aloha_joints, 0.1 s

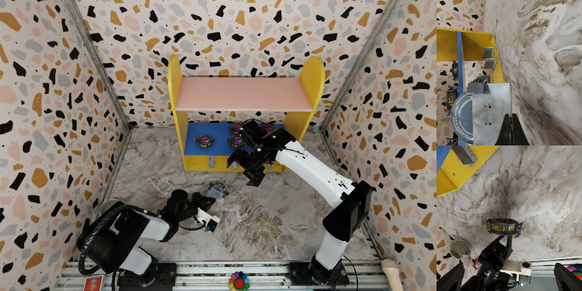R joints 38 104 104 -72 -14 75, 292 -23 221, 9 38 -92, -56 -75 -36, 94. L joints -30 86 12 49 25 92, 252 75 83, 50 -78 -37, -33 23 -92, 2. Camera -116 65 880, 64 -1 -77, -1 -100 1
[-0.530, 1.499, 0.211, 0.864, 0.431, 1.605, 0.02, 0.663, 1.818, 1.814, -1.250, -0.248, 1.314, 0.99]

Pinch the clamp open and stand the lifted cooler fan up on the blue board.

[-0.541, 1.636, 0.288, 1.157, 0.524, 1.774, 0.00, 0.641, 1.888, 1.896, -1.352, -0.327, 1.372, 1.00]
